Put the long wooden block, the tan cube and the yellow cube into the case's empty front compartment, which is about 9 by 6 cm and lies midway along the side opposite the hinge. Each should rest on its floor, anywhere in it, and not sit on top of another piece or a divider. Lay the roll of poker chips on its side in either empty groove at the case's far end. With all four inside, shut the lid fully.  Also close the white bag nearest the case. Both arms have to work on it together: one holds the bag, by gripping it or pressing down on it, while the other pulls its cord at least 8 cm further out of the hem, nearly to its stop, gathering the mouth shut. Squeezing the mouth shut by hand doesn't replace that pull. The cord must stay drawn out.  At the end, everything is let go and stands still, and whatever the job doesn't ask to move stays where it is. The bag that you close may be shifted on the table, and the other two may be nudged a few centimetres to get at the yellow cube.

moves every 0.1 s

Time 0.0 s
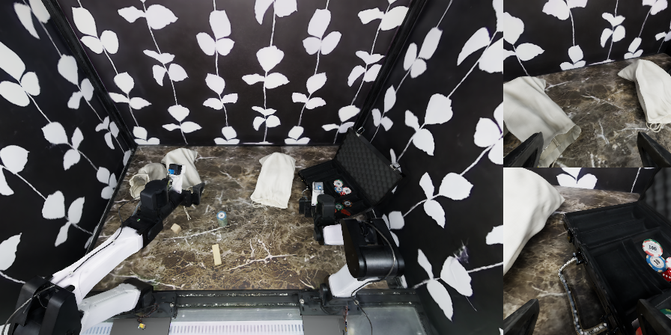C551 R567705375509549587599490496091 L447665368533534588594495467091

R495487499 L490511499499500501492
R490473498 L479522498497500502492
R486459499 L471530497496501503500
R490464502 L481518498499502503500
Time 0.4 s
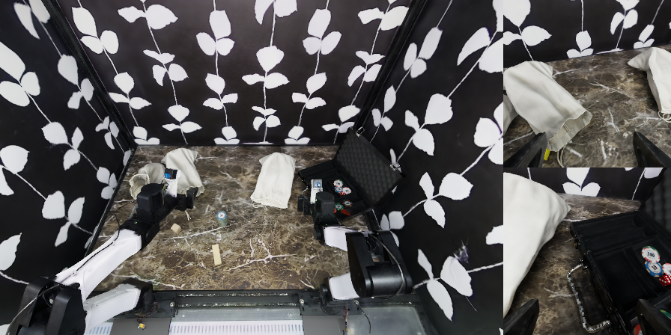C551 R564699374508549587599489497091 L440673367530540587595494470083

R491480500496504504500 L485513498501505503492
R490497495489506507500 L484514498502505503492
R486496494487506510500 L476522498500505504500
R490492496491505508500 L483516499501504503500
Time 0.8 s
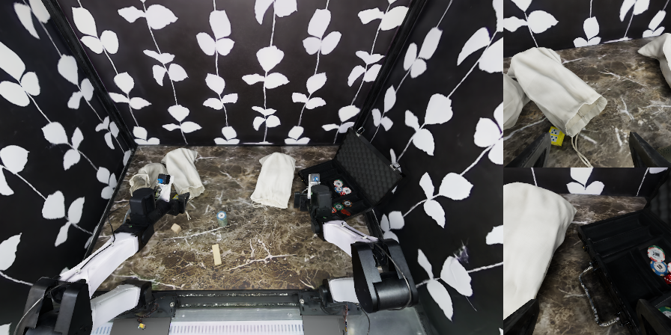C551 R559693374506555584600495496091 L431682366528545585596495471076

R489492495491506509495 L486517499501505503491
R485496493490507510495 L484518499501506503491
R479494493489507511500 L478524499499505503500
R485493495492506509500 L483517500500504503500
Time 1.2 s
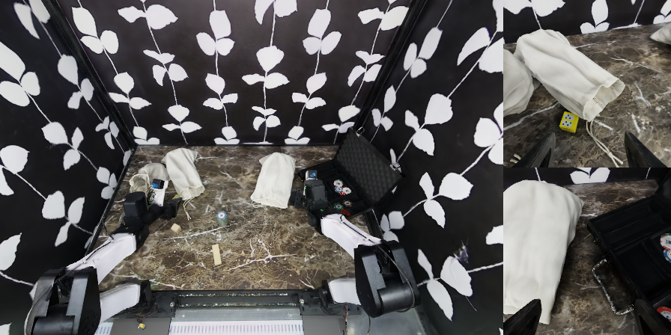C551 R554692373504562578600502493087 L424689365527549583596496471067

R485494494492507509500 L487516500501506503490
R483497493490508509500 L484518501501506503490
R476496493489508511500 L477526501499504504495
R483497496492507508500 L484519500500504503500
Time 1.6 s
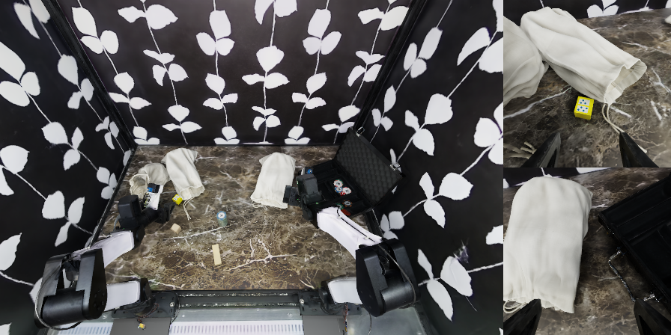C551 R547690372501569573599511488087 L416697365526553580596496472058

R484500493490507509494 L494518509502507503500
R482501492488508509494 L499520519503510503500
R476497493488507511500 L498525525502510503500
R468495493486508513500 L498510522504508503500
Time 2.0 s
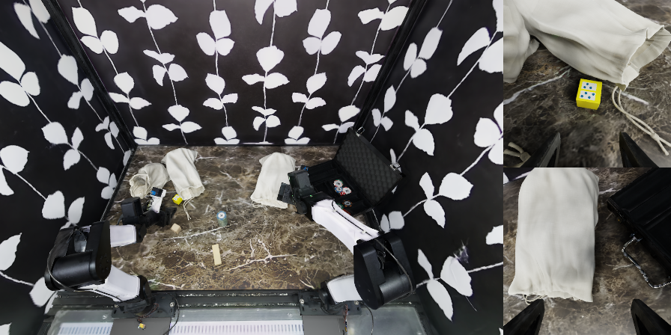C551 R540689371498576565596519481081 L414711366530560574594494467058

R463497489484509516500 L499491519508506502500
R458500488481509518494 L501484513509505502500
R457502485480510519494 L501487510507504501500
R459504484478511517495 L500490508506503501500
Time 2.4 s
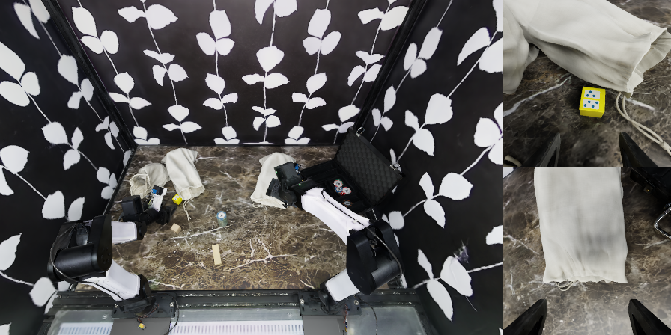C551 R528687370490583555591530472076 L414710369531558575593497464058

R459505483477511516500 L500490507505503501500
R460506484476512513500 L500492506504502501500
R462507483475513511500 L500494505503501500500
R463508482474513510500 L500497502
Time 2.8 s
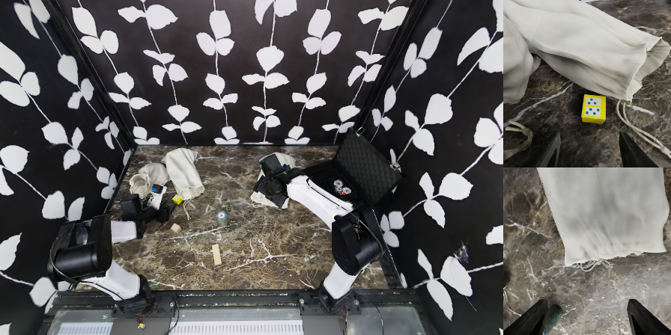C551 R513688368481591536582535455074 L414708370532555577593499462058

R465510481474514509500
R465511480473514509500
R465511480473513508500
R464510480473513508500
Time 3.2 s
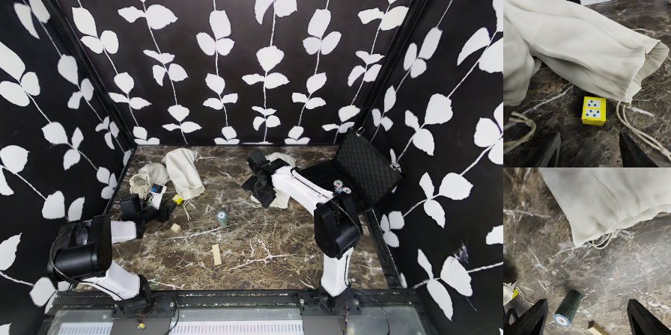C551 R501691366476595517572530438074 L414707371532555577593499462058

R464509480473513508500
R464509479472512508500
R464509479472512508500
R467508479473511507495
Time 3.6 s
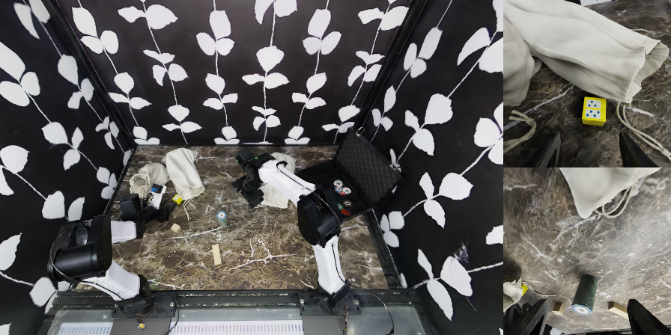C551 R489694364468595500562521424073 L414707371532554577593499462058

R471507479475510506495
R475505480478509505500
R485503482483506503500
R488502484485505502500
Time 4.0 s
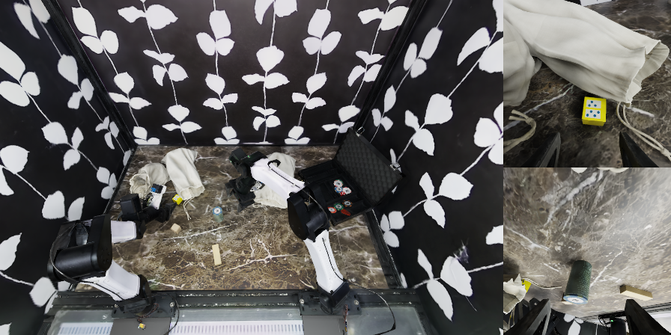C551 R482696362462592488555512418070 L414707371532554577593499462058

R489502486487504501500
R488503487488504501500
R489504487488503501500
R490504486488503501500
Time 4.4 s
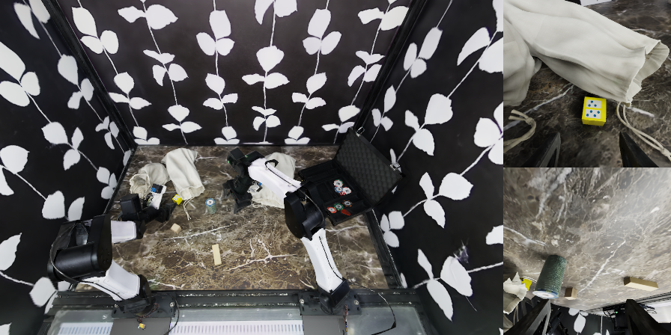C551 R478696361459589482551507414070 L414707371532555577593499462058

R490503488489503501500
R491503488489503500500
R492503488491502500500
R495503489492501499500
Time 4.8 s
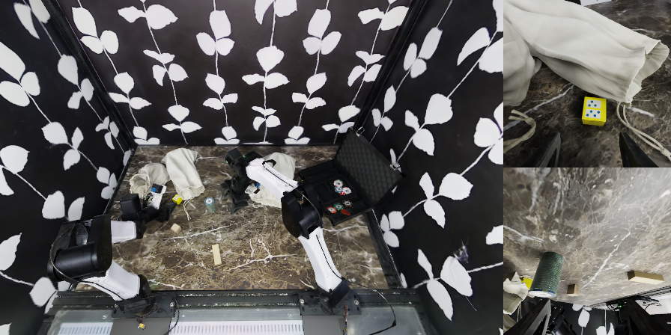C551 R476696361456587479549504413070 L414707371532555577593499462058

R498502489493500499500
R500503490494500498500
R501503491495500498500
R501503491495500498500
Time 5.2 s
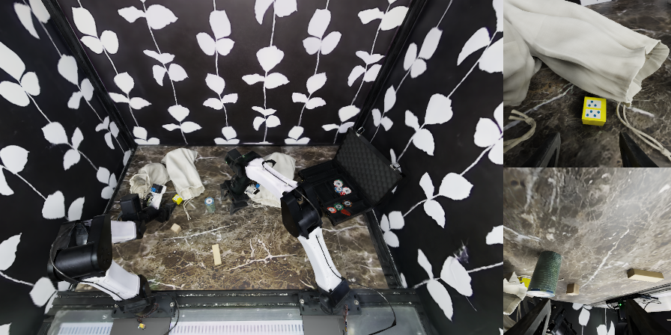C551 R475697360456587478548502413070 L414707371532555577593499462058

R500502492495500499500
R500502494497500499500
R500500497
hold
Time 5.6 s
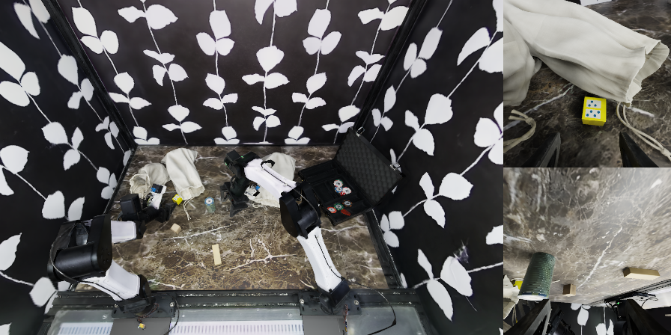C551 R475697358457587475549498413070 L414707371532555577593499462058

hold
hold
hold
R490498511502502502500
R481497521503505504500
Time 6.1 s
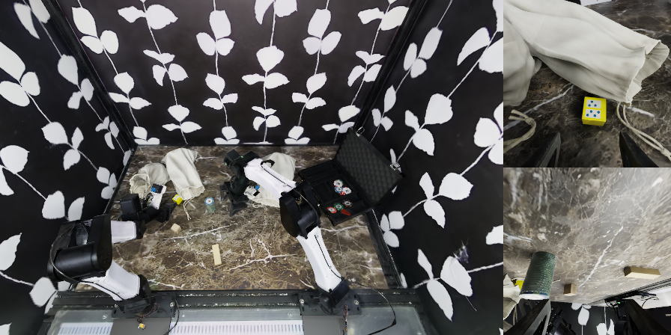C551 R475697358457587475548498412070 L414707371532555577593499462058

R472497529504507505500
R470499530503508505500
R471504525502507504500
R473508520501506503500
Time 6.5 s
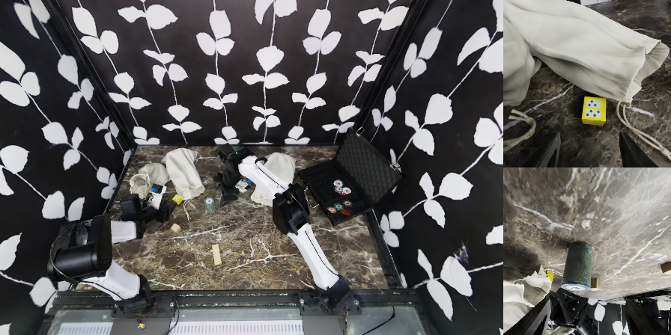C551 R464696369450585484541507409070 L414707371532555577593499462058

R479517508499505500495 L505505501500499500500
R483523501498503499495 L510510502500497500500
R487524497498502499494 L511514509500497500494
R488522500 L510511515500498501494
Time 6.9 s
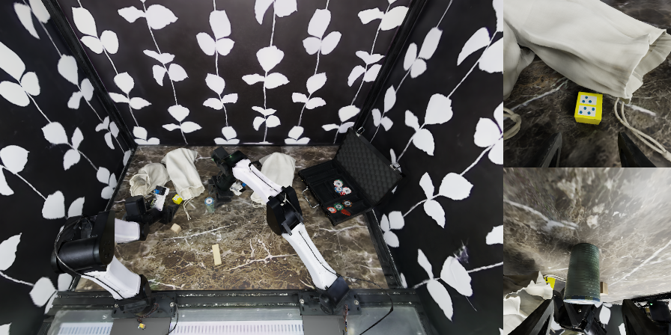C551 R459701369450585482539504408063 L416712370531557576593498464054

R490520502 L505506520502498501500
R492519503 L503499522504498501500
R494516503 L503494520505499501500
R494516503 L503494517504499501500
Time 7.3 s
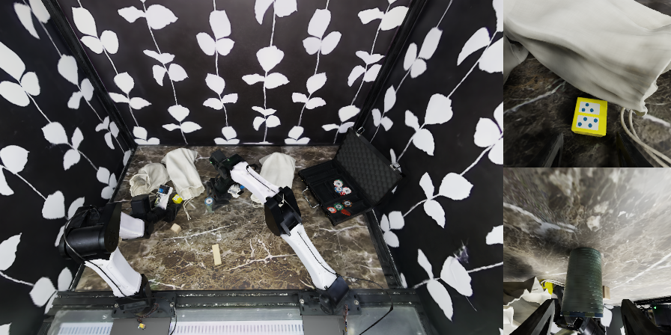C551 R457704368449584483539504408062 L417715374529557576594498466052

R494516503 L503495515504500501500
R494517502 L504497515503500500500
R494518502 L504498514
R495518501 L505498514
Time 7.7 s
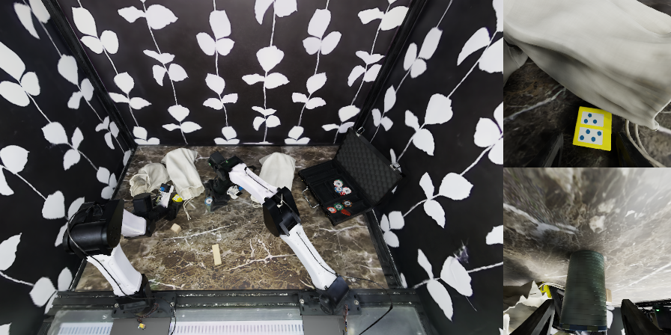C551 R455706368449584483538504408062 L417716377529557577594498466052

R496516502 L504497512
R498513503 L504497509
R498510504 L503497506
R499510504502500499494 L503497505501500500494
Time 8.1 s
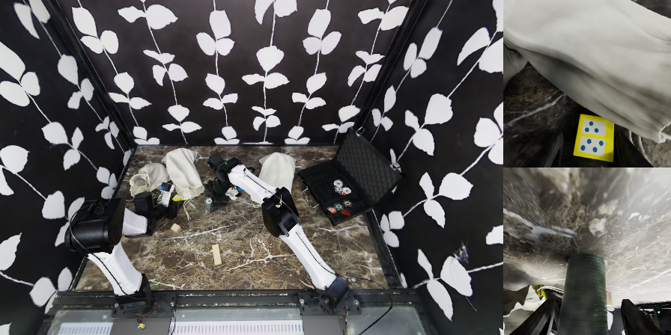C551 R455707368449584483538504408061 L418716378529556578594499466051

R499509503502500499494 L503497505501500500494
R500508503501500499488 L503497505501501501488
R500505502501500499488 L502497505501501501488
R501503501501500499488 L501497503501500500488
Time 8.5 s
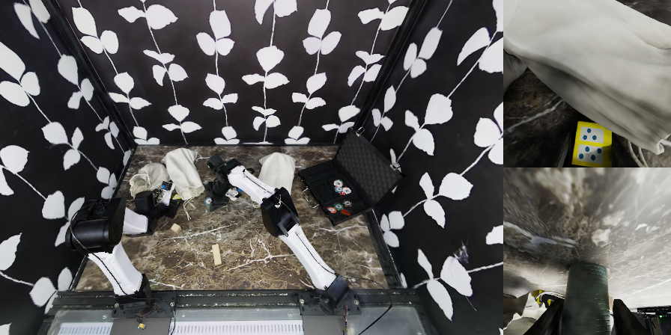C551 R455710368450585483538504408045 L418715379529555578594499466035

R500500501501500500488 L500500501500500500488
R500498501501500500488 L501501499500500500488
R500497500500500500488 L500501499500500500488
R500497500500500500494 L500501499500500500494
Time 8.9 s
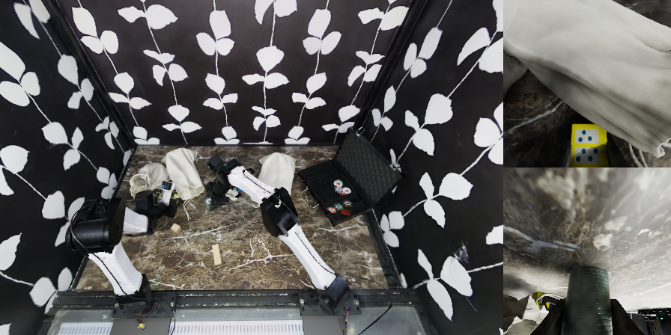C551 R455710368450585483538505408039 L418715379529555578594499466027

R500497500500500500494 L500501499500500500494
R500498500500500500494 L500501499500500500494
R500498500500500500504 L500501499500500500504
R500498500
R500497500
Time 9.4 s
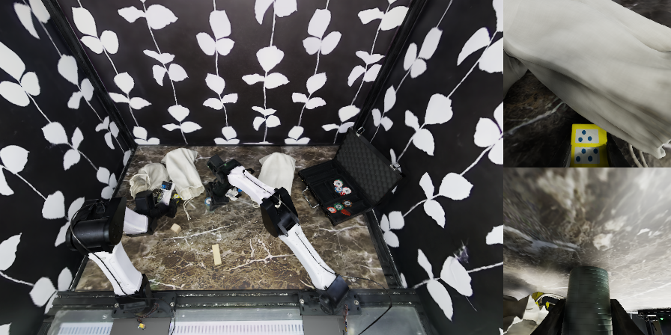C551 R455710368450585484538505408039 L418715380529555579594500466027

R500498500
R499498500
R499497500
R499498500
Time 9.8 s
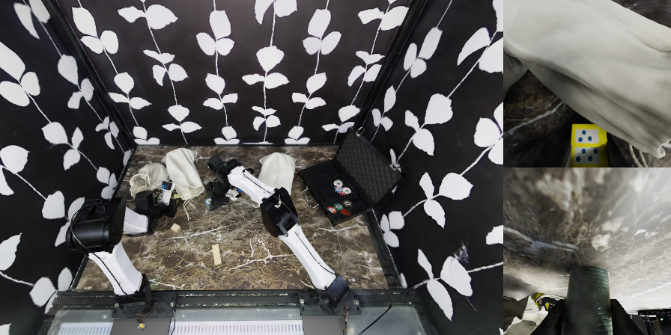C551 R455710368451585484538504408039 L418715380529555579594500466027

R499498501
R499498501
R499498501
R499498501
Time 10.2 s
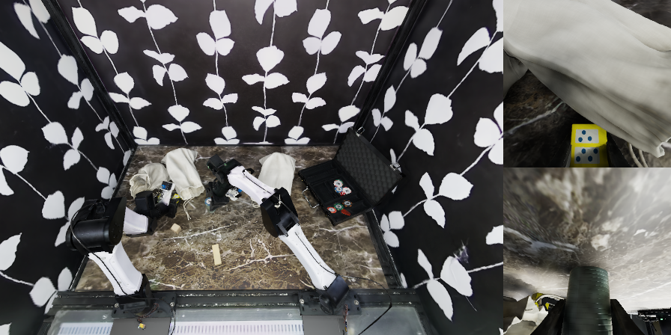C551 R455710368451585483538504408039 L418715379529555579594500466027

R499498500
R502483501504499503500 L498496493
R506469502507499504500 L495492486
R510455502510499505500 L493487480
R508455504510499505500 L495488485
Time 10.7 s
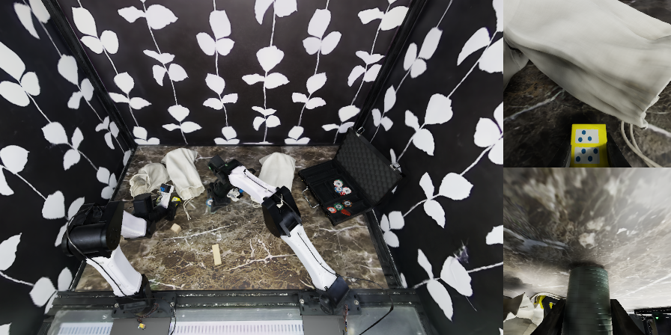C551 R457709367451586483539504408039 L418715376528556578594499466027

R513448509513499503500 L505483487501504500500
R521449513515499500500 L516482486501507500500
R529454512514500496500 L521481483501508500500
R540461512513501491500 L532481487502510500500
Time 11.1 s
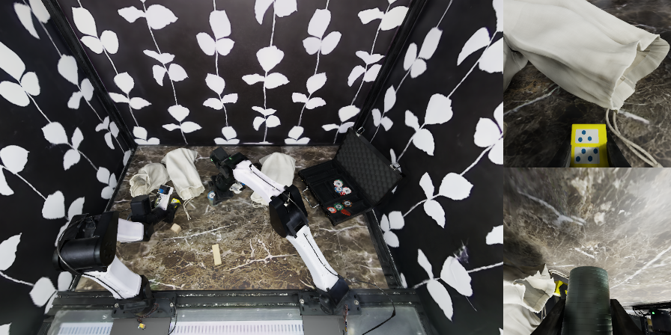C551 R461697369451587492540514409039 L420710371531556577593499464027

R546467511512501488500 L540485489501511500500
R551473510511502485500 L545488491500511500500
R540479507509501489500 L528491494500506500500
R542481507509501488500 L526489496501505500500
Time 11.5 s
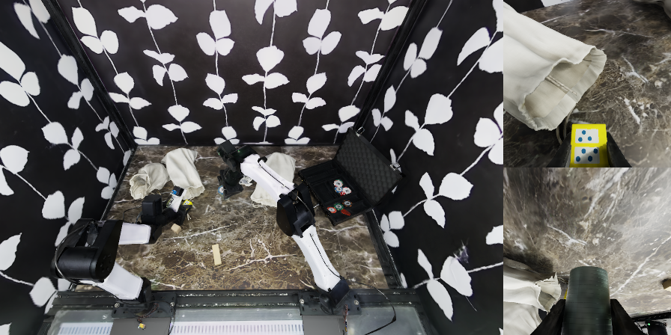C551 R472692373461592500540517410039 L434708368540556572588499452028

R544480507509501487500 L529488496501505500500
R550478508510501485500 L536485495501507500500
R542478507509501489500 L529485498502505499500
R545478508510501488500 L526485499503504499500
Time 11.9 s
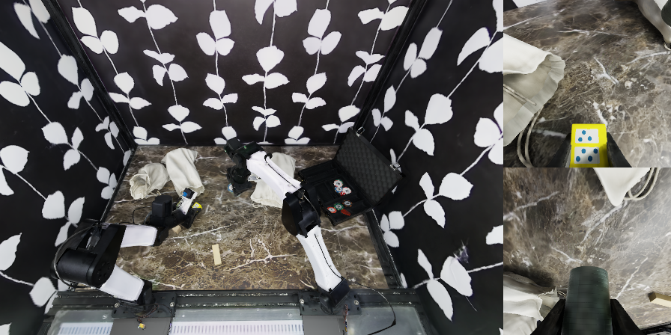C551 R483690375472596505541517410039 L445708364546558567583499444028

R547478508510501487500 L530486499503505499500
R552478509511501485500 L537485498504507499500
R542480507509501487500 L530485501504505499500
R545480508510501486500 L527488500504504498500
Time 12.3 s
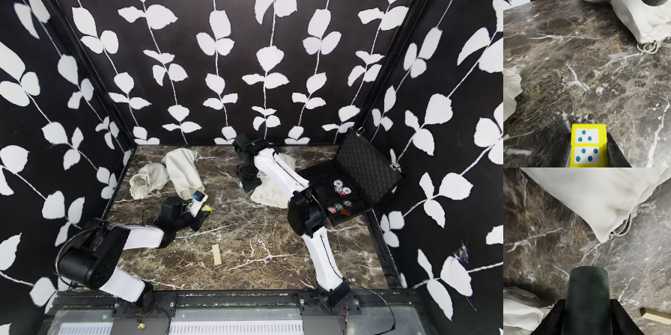C551 R494688378482598511542517411039 L456708361552558563578499437028

R547480508510501485500 L529492497503505498500
R554479509511502483500 L537495493503507498500
R545479507510502487500 L530494497503505498500
R548480510510502486500 L529492498504504498500
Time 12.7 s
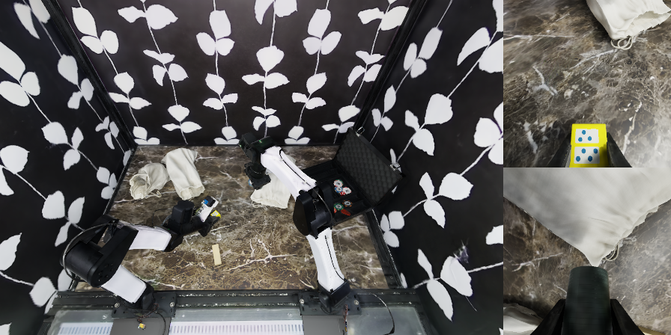C551 R505686380493598516543517411039 L465710355557559557572498431028

R550483510510501484500 L532491499505504497500
R554484512511501482500 L539492497505506497500
R545485510510501485500 L532491500505505497500
R545485513510502485500 L526491503505503496500
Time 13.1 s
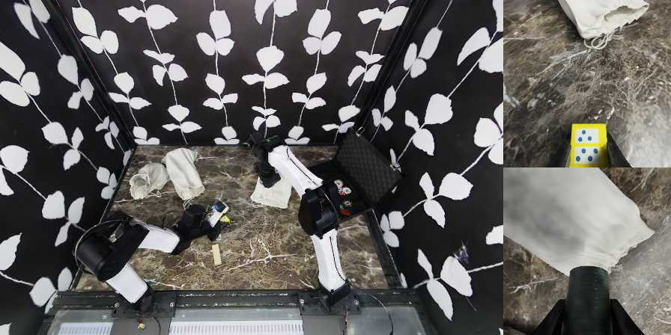C551 R515686382504598519544515411039 L474713351560560553567498425028

R547485516510502484500 L524492504505503496500
R553487517509502481500 L528496501505504496500
R545487514508502484500 L524493502505503496500
R547489514508502483500 L516493506505501496500
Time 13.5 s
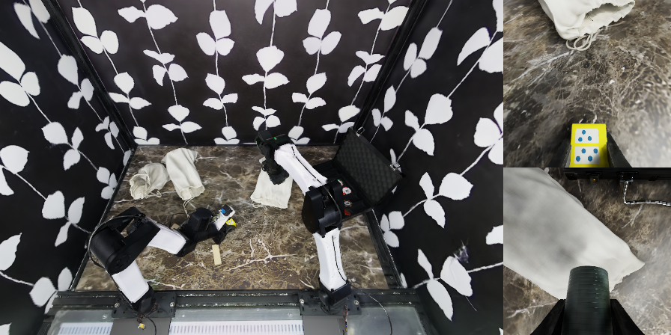C551 R527686387517596523544514411039 L481715349563559550563499422028

R548493515507502482500 L508496510504499496500
R554496516507502480500 L506501510504499497500
R544493514507502483500 L505501508503499498500
R547495515507502482500 L503500506
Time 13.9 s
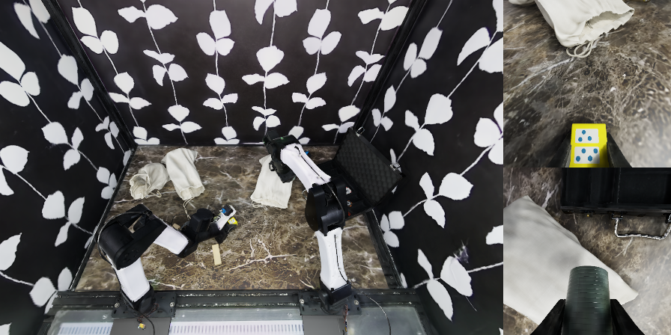C551 R537687390526593525544511411039 L482715351565555552563500422028

R548495516507502480500 L501500504
R553498518506502478500 L501500503
R544496514505502481500 L501500503
R547499515505503480500 L501500503
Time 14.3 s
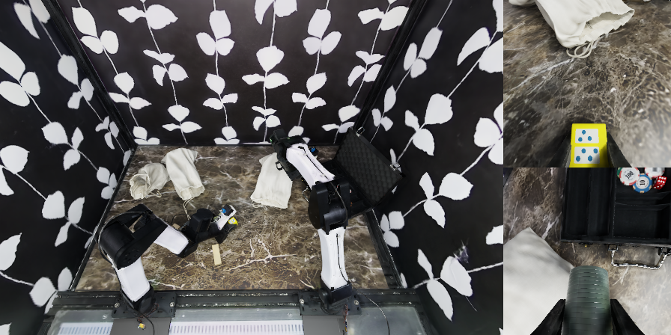C551 R547687395537589528544510411039 L482715351565555552563500422028

R549503515504503479500 L501500503
R554506516504503477500 L501500502
R545504513503503480500
R546503514504503479500
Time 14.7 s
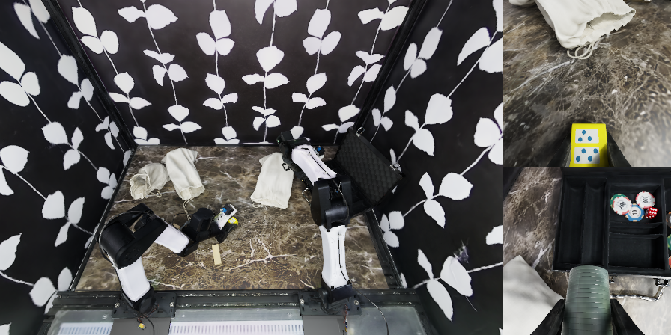C551 R559691399549582529543506410039 L483715351565555552563500422028

R547503517505503478500
R549505517504503477500
R541504514504503480500
R538504512503504483500
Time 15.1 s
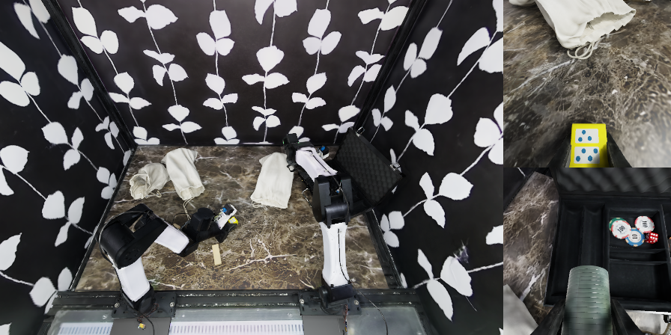C551 R569695404558576529542503409039 L483715352565555552563500422028

R533501510503503485500
R530501510503503486500
R528500509502503487500
R526499507502504488500
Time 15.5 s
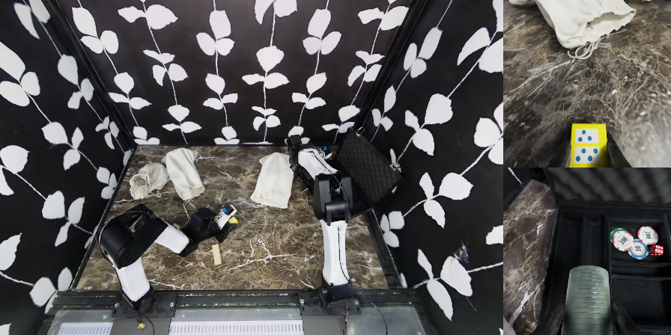C551 R573698406561573529542501409039 L483715352565555552563500422028

R524498505502504489500
R522494506503503489500
R521490507504503489500
R521489508505503489500
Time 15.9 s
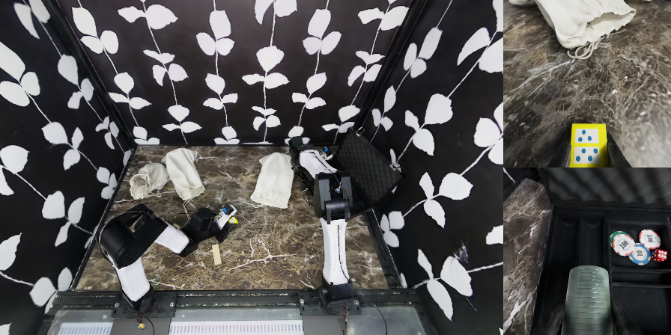C551 R576701407563573528542499409039 L483715352565555552563500422028

R521491507504504489500
R519491506504504490500
R517489504504503490500
R515487503504503490500
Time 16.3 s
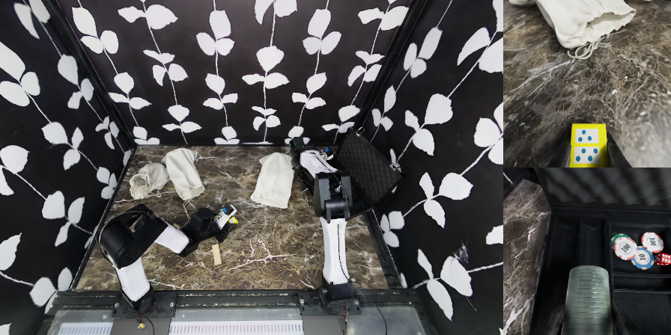C551 R578703408564572528541498409039 L483715352565555552563500422028

R514486503504503490500
R514486501503503491500
R514487501503503491500
R513487501503503492500
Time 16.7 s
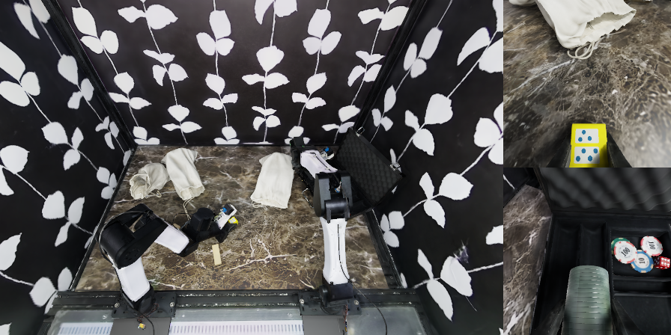C551 R579702409566570528541499409039 L483715352565555552563500422028

R511489501503503493500
R508491500502502495500
R504494500501501496500
R502496499
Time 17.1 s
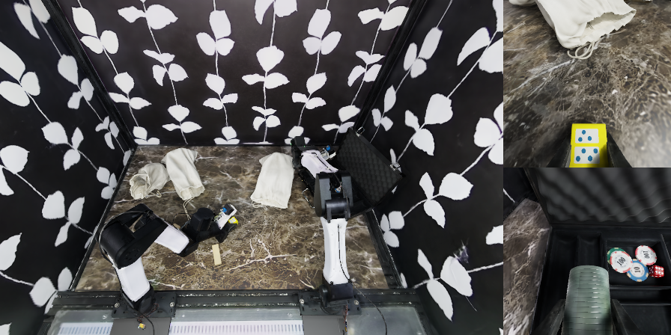C551 R582700409570565528539498408039 L483715352565555552563500422028

R500498499
hold
hold
hold
